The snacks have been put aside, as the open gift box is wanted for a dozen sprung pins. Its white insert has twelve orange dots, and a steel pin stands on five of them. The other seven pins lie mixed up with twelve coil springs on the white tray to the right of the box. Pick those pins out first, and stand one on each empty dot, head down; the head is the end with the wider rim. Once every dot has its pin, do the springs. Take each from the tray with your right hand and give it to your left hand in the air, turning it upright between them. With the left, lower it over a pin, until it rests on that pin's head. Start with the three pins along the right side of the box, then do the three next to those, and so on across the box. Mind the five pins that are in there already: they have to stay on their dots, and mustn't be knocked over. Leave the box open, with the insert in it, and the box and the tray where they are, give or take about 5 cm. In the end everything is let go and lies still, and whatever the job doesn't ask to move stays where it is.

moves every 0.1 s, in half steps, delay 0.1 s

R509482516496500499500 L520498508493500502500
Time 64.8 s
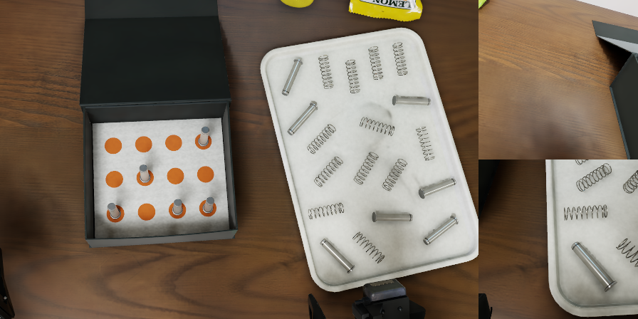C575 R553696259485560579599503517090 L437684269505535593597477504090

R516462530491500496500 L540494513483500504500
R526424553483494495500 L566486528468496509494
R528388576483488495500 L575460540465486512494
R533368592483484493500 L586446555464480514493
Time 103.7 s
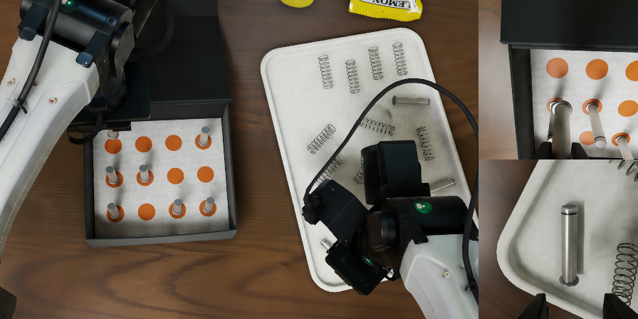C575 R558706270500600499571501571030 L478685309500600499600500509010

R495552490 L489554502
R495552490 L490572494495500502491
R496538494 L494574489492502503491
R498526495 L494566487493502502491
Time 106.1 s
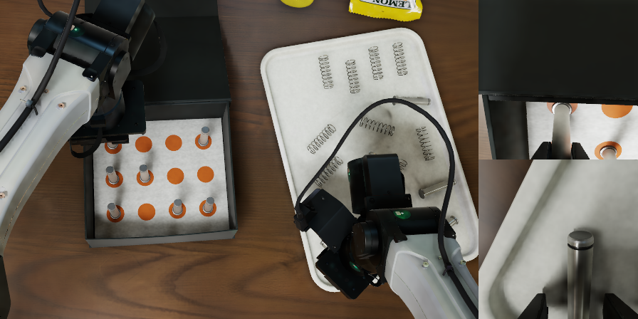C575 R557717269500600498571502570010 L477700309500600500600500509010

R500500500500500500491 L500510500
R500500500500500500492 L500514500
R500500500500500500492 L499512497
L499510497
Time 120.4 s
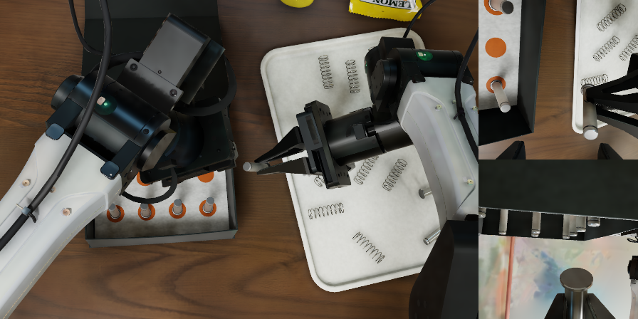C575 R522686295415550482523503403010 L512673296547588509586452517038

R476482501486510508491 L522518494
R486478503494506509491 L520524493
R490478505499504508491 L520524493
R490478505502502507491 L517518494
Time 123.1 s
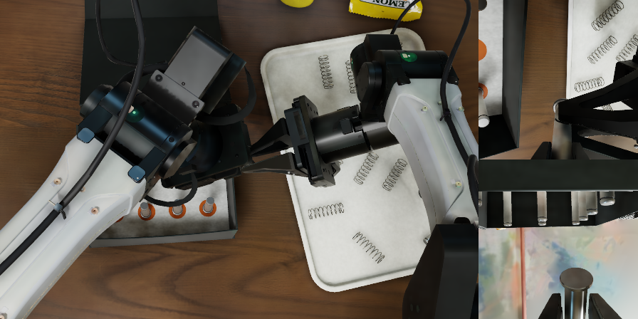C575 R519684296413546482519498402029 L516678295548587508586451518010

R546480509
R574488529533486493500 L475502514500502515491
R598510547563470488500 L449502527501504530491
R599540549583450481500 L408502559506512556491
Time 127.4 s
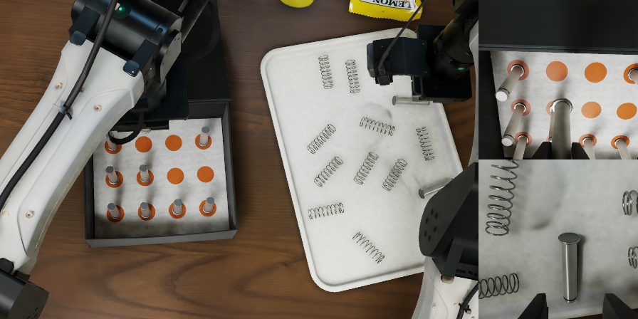C575 R585706331499600498501502600030 L488686309500600501600500508010

R499552487 L490546498
R499544487 L491540501
R498524493 L493528502506500496491
R498510495 L494516504508500497490
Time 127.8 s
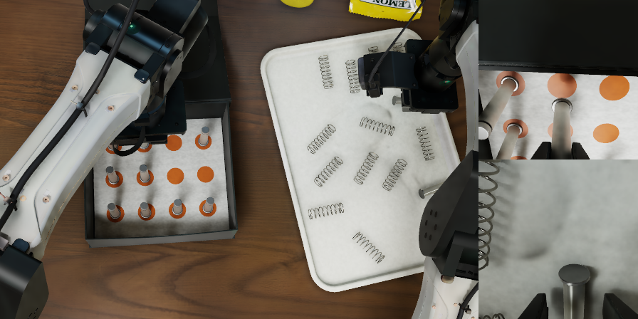C575 R585717329499600496500504600030 L487700308498600497600503508010

L495502507509500495490
R499496497 L496492509509500495490
R500496496 L496492509509500495490
R500496496 L496490509506498496490
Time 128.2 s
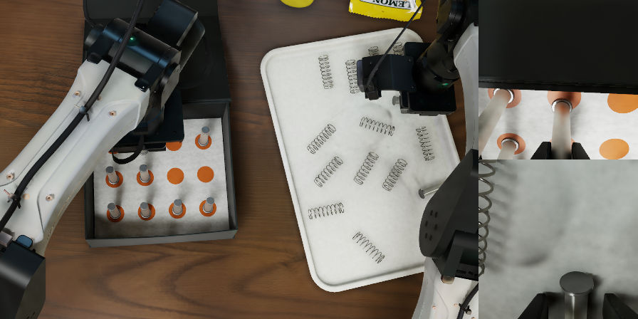C575 R585717329499600497500503600030 L487702307498600498600502508010

R500496496 L496490509506498496490
R498496495 L498490510506498496490
R498496495 L498490510505498498490
R500496496 L498490510505498498490
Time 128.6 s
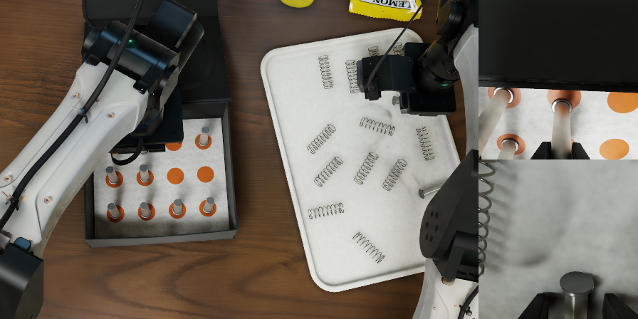C575 R585717329499600498500502600030 L487702307499600499600502508010

R499496497 L496490509
L496490509
L499492504
L499492502
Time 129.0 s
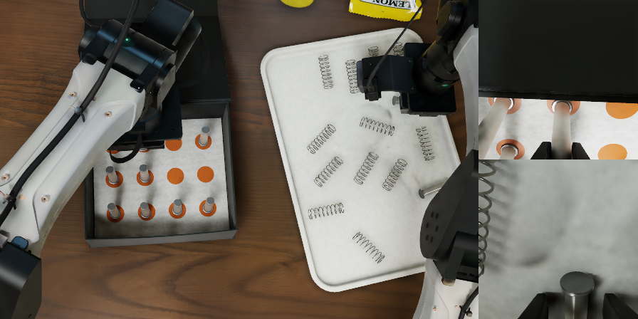C575 R585717329500600498500502600030 L487702308500600500600500509010

L500492500
L500492500
L500492500
L500492500
L500494500
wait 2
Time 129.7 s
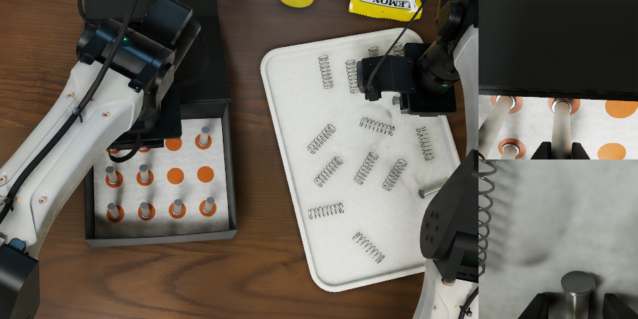C575 R585717329500600497500503600030 L487701309500600501600500509010

hold
hold
R499498502502500501471
R499498502502500501471
R499498502502500501491 L501502498
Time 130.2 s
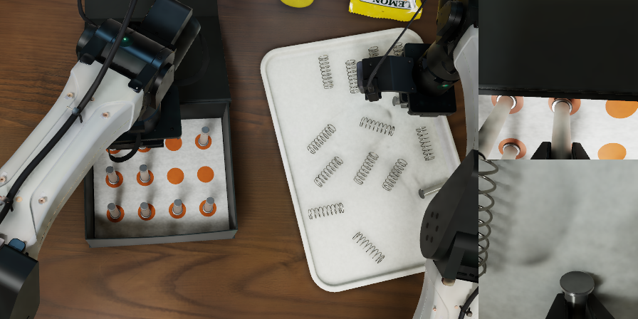C575 R585717329500600497500503600010 L487701309500600501600500509010

R499496502502500501491 L500504500
R499498502502500501491 L501504498
R499496502 L501504498
R500488504504500500491 L501504498500502500514
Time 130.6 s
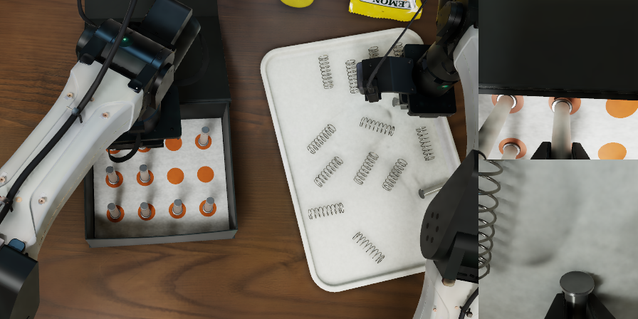C575 R585717328500600497500503600010 L487701309500600501600500509010

R502480507506500500491 L501504498500502500514
R500456506504502500491 L500502500500500500511
R499436504 L502502501
R478422496498532510491 L502492501
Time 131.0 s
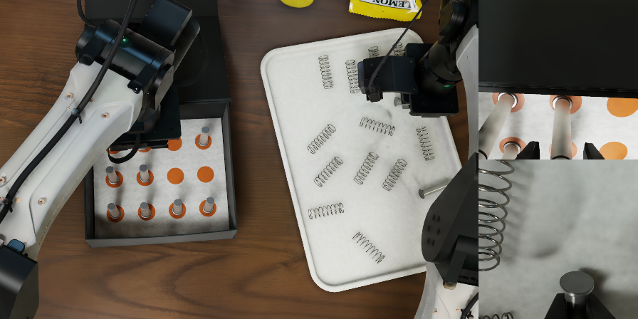C575 R585714327500600495500505600010 L487701308499600501600500509022

R458414492498564521491 L502484501
R439428487495594530492 L502466501
R423446483491614535492 L504450506
R414460479479622537492 L508438512506500496500
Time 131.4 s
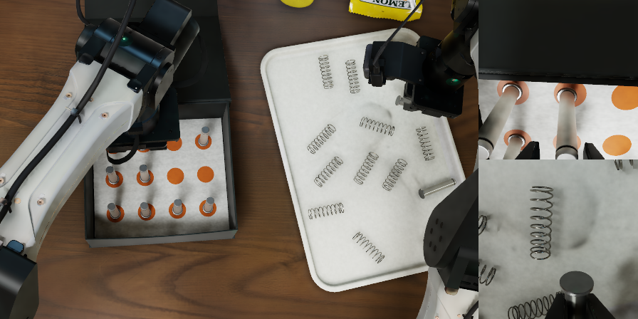C575 R579702323489599493534510594010 L486699307498600499600502509022

R405468469467626541492 L508436512506500496500
R400474465458626542492 L516434504504500489500
R396472464452626541492 L523430501507498483500
R396466464444624538492 L544430485506496468507
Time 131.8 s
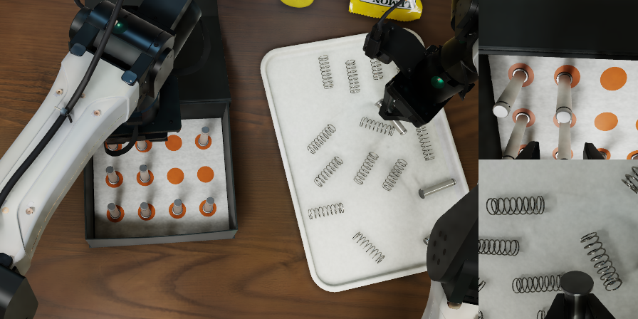C575 R567699317467594489577533555010 L487690308500600501600500509022

R397462466438620538492 L560430474506492457507
R397462466430616537492 L571434461503490448508
R397464466425614537492 L575444452498490445505
R400462465418610534492 L578454444491492447507
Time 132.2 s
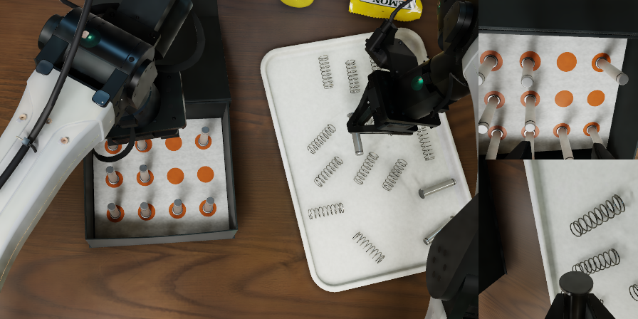C575 R554694310447583485585552492010 L494678305522597510596477512033

R401460468413604535492 L580456443489492446505
R402458470408598533492 L574458447490494455500
R402458470401594532492 L570458448488496465500
R402458470396588530492 L564474456487498478500
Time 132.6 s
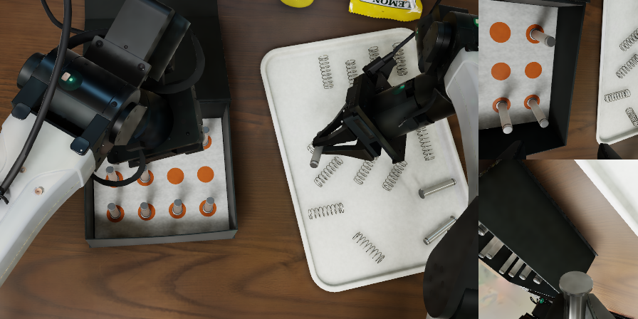C575 R541690302429568482560545434010 L504670299543590512588456515037

R406456472394582529492 L559490465488498487500
R406460476409568524492 L547510478490498492500
R405464480421554521492 L539520489491498494500
R417470487444536517492 L529532492491498496500
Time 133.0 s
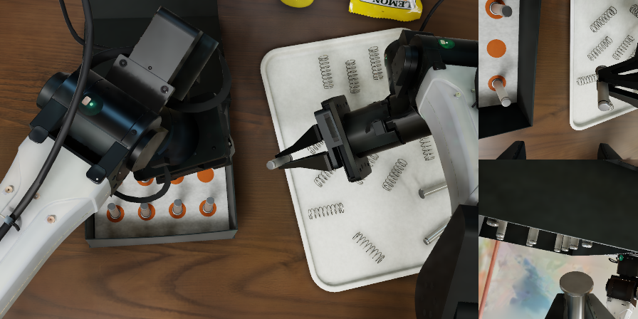C575 R527687297417553481529512405010 L510668296547587511586451516037

R434476493463524513492 L526538495490500498500
R461484500477516510492 L524544492489500500500
R478486502484512509492 L526546495491502501500
R486490503490508509492 L524552494489502502500
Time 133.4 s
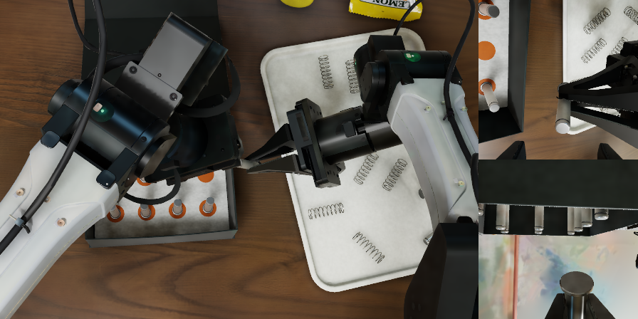C575 R521685295415549482521500402010 L513670296549586512585450516037

R488492504493506508492 L523554496489500502500
R489492502495504507492 L520556497489500502500
R490492503495504507492 L519554495488500504500
R490492503498502506492 L516546493488502504500
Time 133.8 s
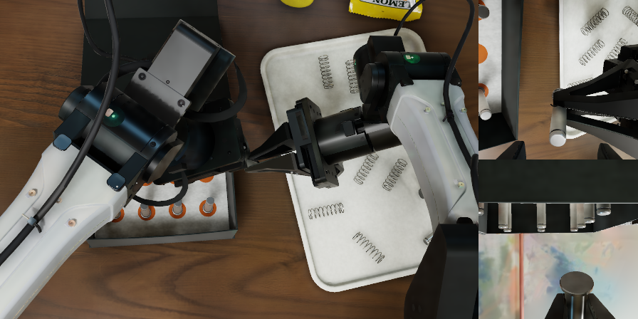C575 R520685296414547482519499402010 L515673296549586512585449516037

R493494502 L513542494490502505500
R496498500 L512538496490502505500
L512538496490502505500
L512538496490500503500
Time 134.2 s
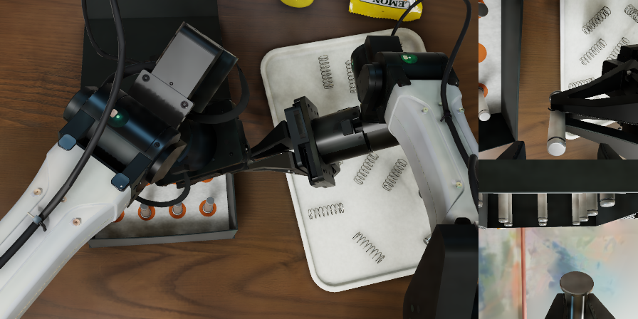C575 R519684296413545483519498402010 L515674296549586512585449516037

L512536496490500503500
L509528495492500503500
L504518495493500502500
L503506497
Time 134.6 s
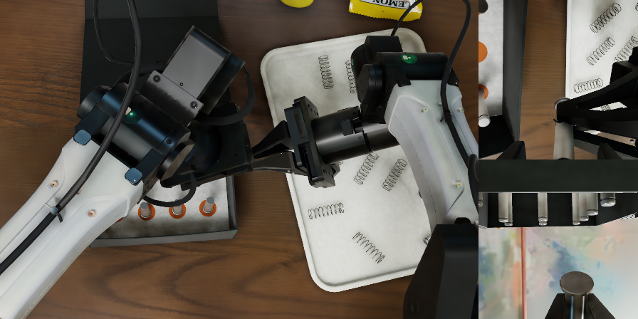C575 R519684296413545483519498402010 L516678295548588509586452518037

hold
hold
hold
hold
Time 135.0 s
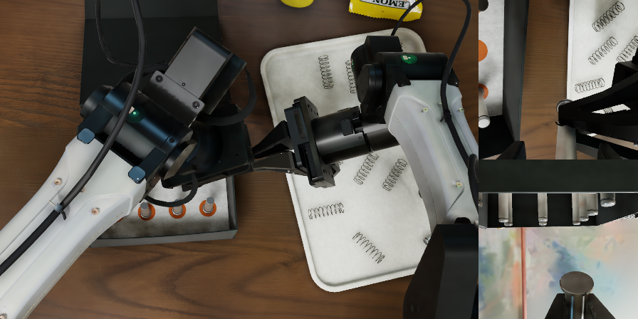C575 R519684296413545483519498402010 L516678295548588508586452518037

hold
hold
hold
hold
L499496502503500499462
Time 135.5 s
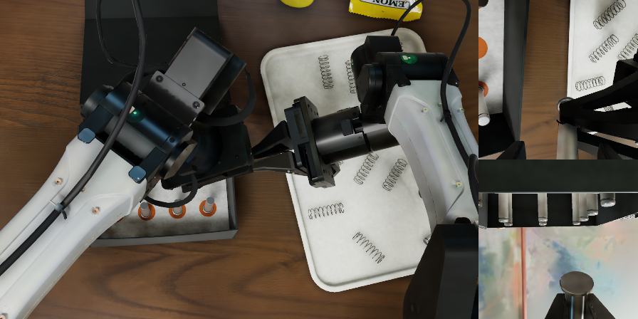C575 R519684296413545483519498402010 L516678295548588508586452519037

L499496502503500499462
L499498502502500501487
L497498503502500501491
L497498503502500501491
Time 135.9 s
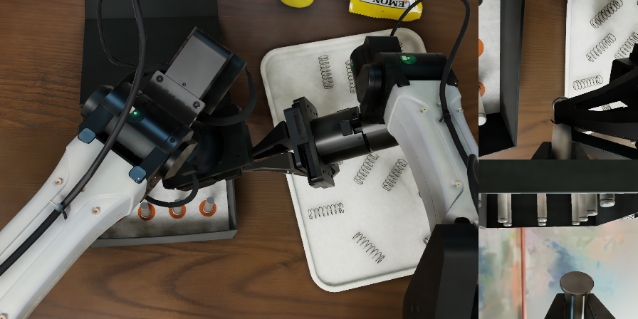C575 R519684296413545483519498402010 L517678295549587507585451518010

L497498503502500501491
R504500501500500500521 L497500503
R504498501500500500521
R526488506500500500515
R546478509
R592490512515496482500 L484500502500502515491
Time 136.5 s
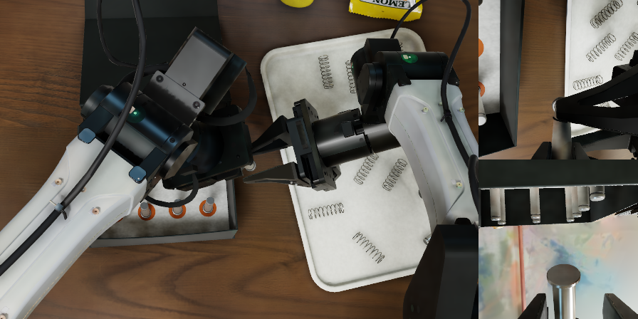C575 R521680294412544481519495402030 L517678295549587507585451518010

R630514508526492465500 L473502504500506532491
R653544487532482446500 L453500520504512555491
R661552473537476433500 L443504531508518574491
R665554462538470425500 L439516536509518566491
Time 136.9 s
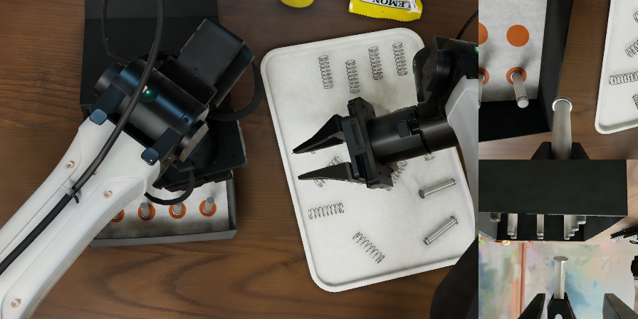C575 R542683295423563487521505402030 L508678293523597498596478517010

R670558455533468421500 L438526542512516552491
R673564452526466418500 L449530532508510533491
R675564448519464417500 L465528523507508520491
R676560446515464418500 L478518517505504510491
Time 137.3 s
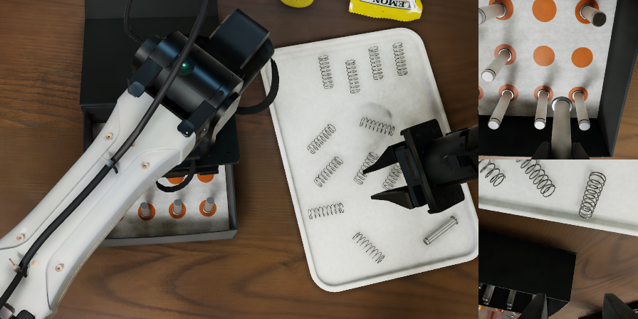C575 R567690290455589495538514408030 L502682296502600500600498509010

R676556446513464417500 L481516510502502507491
R651558449504468429500 L486512508
R624558452497474441500 L489512506
R578556464492482460500 L491510507
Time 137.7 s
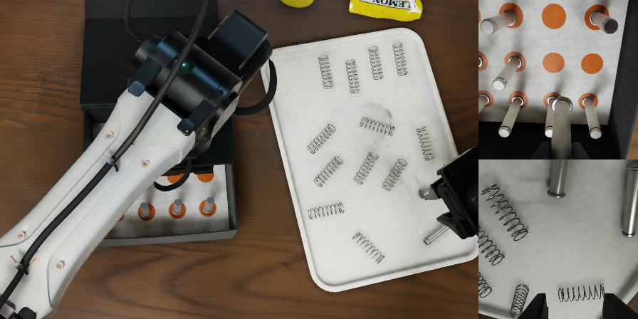C575 R589699285489599503554508416030 L501683297500600501600500508010

R546548471490488477500 L491510507
R525530480492494488500 L491508505
R518518486492498493500 L495504502
R517512489494500493500
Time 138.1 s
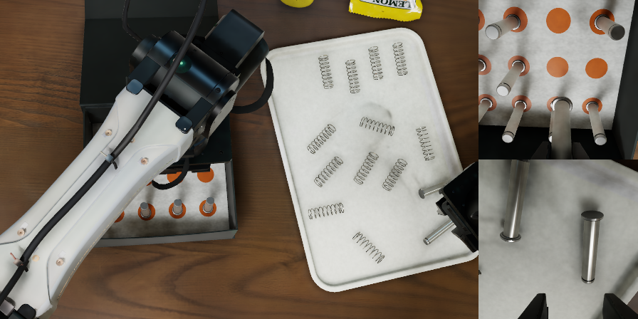C575 R593704282497600501559502419030 L500684297499600501600501508010

R514512491493500495500
R514512491495500496500
R514510491495500496500
R510510491495502496500
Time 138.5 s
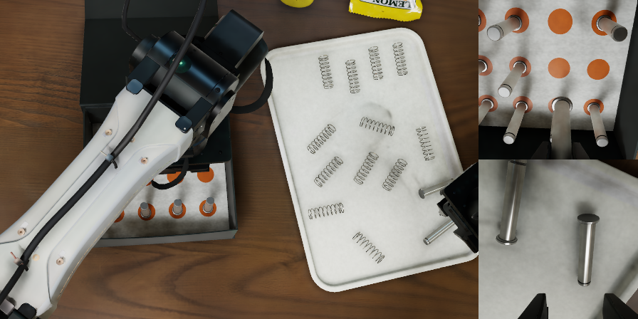C575 R594704282498600500559501419030 L500684297499600501600501508010

R507510494
R503508497
R501508498
R499506497
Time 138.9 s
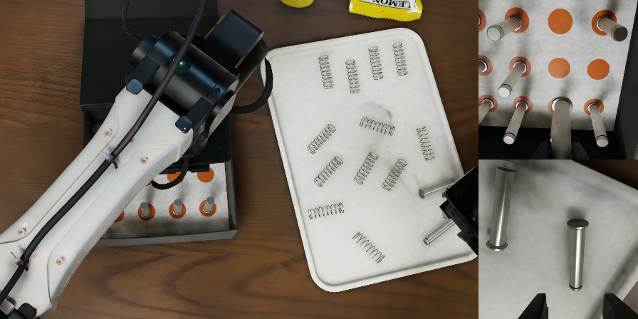C575 R595704281500600499559500419030 L500684297499600501600501508010

R499506497
R498504499
hold
hold
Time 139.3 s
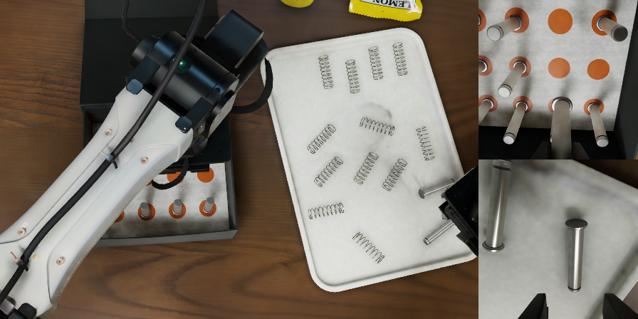C575 R595705281499600498559499419030 L500684297499600501600501508010

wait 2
R507520503 L497518501
R515540506 L493534502
R513556501 L490548498
R506558496 L490548498
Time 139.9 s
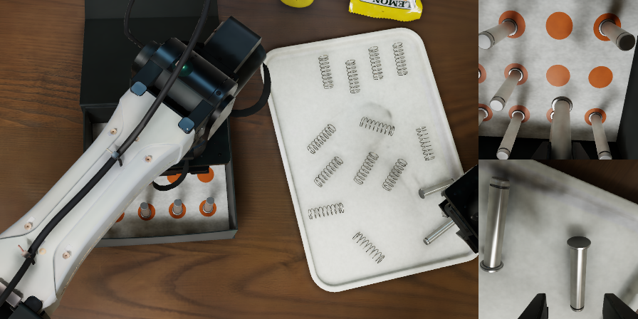C575 R597711282500600499557500418030 L499692298498600500600501509010

R500542496 L494540498
R498528495 L497532497
R499512497 L498518499
R500504500 L499510497
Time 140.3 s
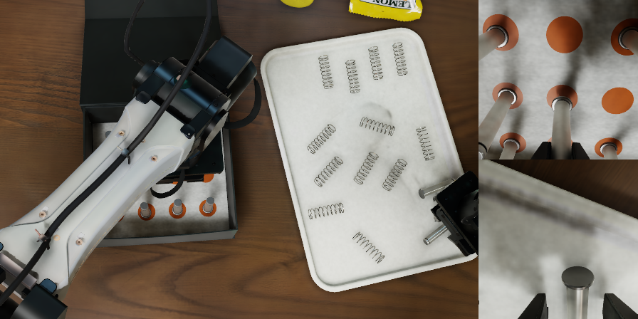C575 R597717282499600499557499418030 L499701297498600500600502509010

hold
L500490500
L500490500
L500490500
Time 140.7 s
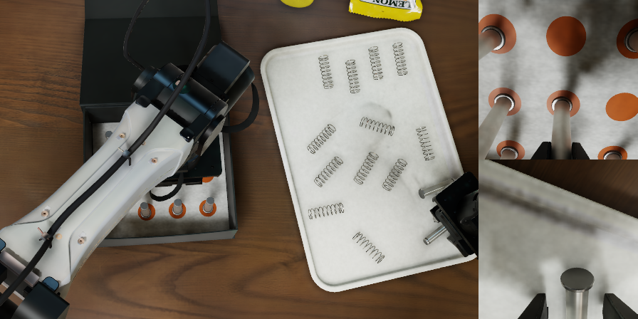C575 R597717282499600498557499418030 L499702297498600500600502509010

L500490500
L500490500
L500490500
L500490500
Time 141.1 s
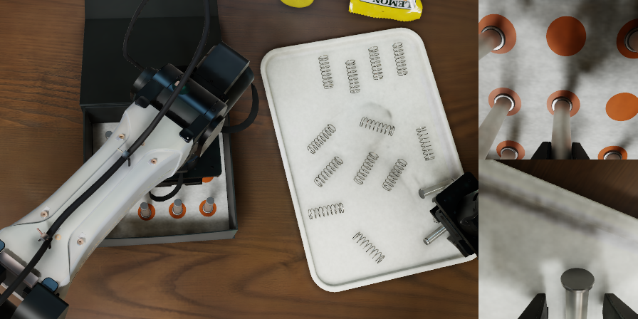C575 R597717282499600498558499419030 L498702297498600500600501508010

L500490500
L501490503
L501492503
L501494503
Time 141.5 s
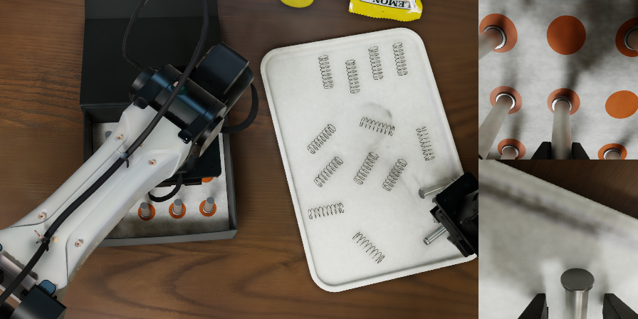C575 R597717282499600498558499419030 L498701297499600501600501508010

L499496502
L502496501
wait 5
L502498501
L502498501
L502498501
hold
hold
hold
R500500500500500500471
R500500500500500500471 L502502501
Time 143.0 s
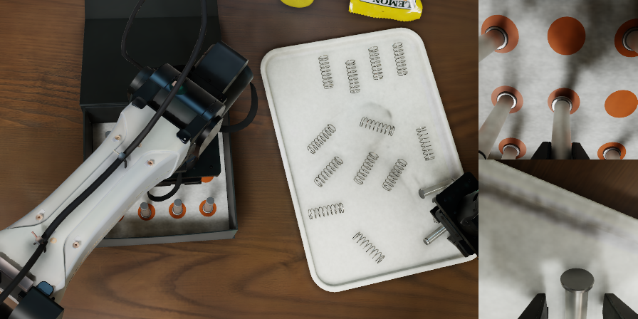C575 R597717282499600498558499419010 L498701297499600501600501508010

R500500500500500500491 L502504501
R500498500500500500491 L500506500
R500498500500500500491 L500506500
L500506500
R502490505503500499491 L500506500500500500515
R503480508505500498491 L500506500500500500515
R500456506504500500491 L501504498498500499511
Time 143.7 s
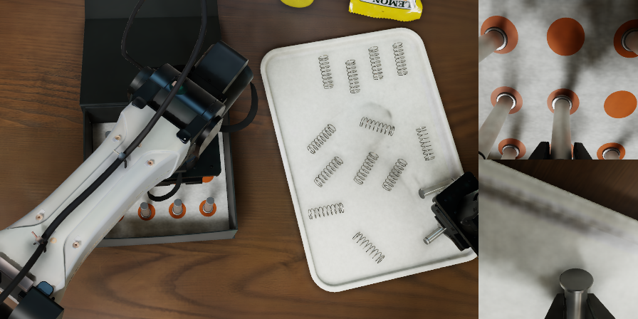C575 R597717282500600499558499419010 L499701298499600502600500508023

R497432503502502501491 L499504497
R454412514499508519491 L499490497
R413398530500516534491 L499476497
R371410544497526551491 L500454500
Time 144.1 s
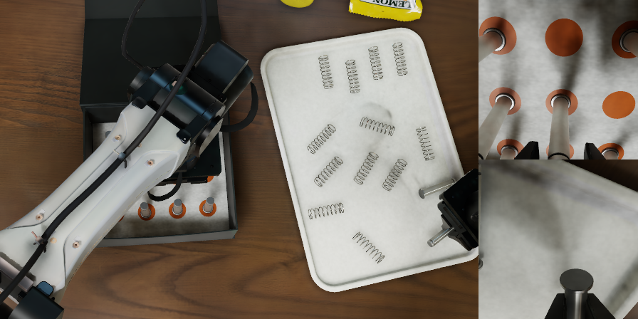C575 R593707280490599490556497417010 L498700297499600500600501508023

R340428553495530562491 L504436506
R323444551487534572491 L509426506503498493500
R317454546478536577491 L513420505506496485500
R314450543474536578491 L527414498506492462509
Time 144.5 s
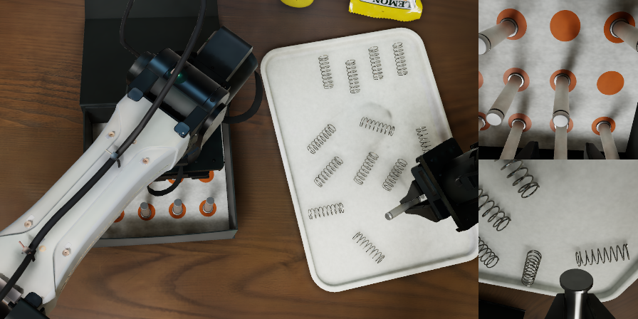C575 R569697287459590486544507410010 L499690297501600501600499508023

R313442545471536579491 L540406492508488441509
R314438543467534579491 L545404483504486429511
R314436541462532580491 L545418468494486427507
R331442531467526567491 L548446465487492446505
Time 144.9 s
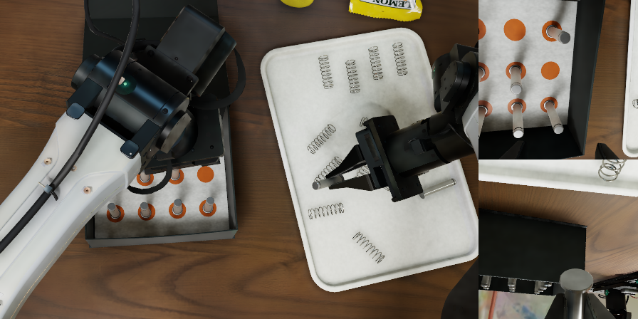C575 R541690294428566481529505404010 L505673298534593513593464512038

R349448523472522556491 L548464465484494464500
R388458512481516538491 L544498476486498482500
R418470500483512526491 L536522486488498491500
R452482492483510515491 L531538486491500496500
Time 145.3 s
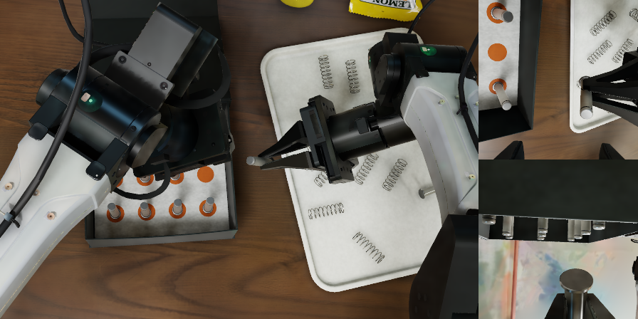C575 R523686298415550483522504402010 L511668297548587512586451516039

R471486486486506509491 L527550487489500500500
R482486486491504507491 L524554488489500502500
R484486487495502507491 L525556491489500502500
R484486487495502507491 L523558492488500504500
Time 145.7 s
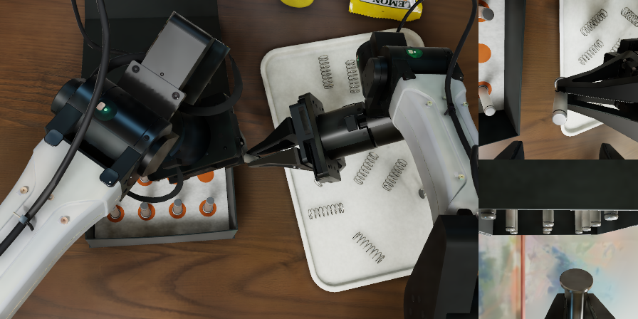C575 R521686297414548483519499402010 L514670297550586513584449516039

R484486487495500507491 L519562490487500506500
R487484490 L514556491487502506500
R492486493 L509550488489502506500
R496488494 L508544490489502506500
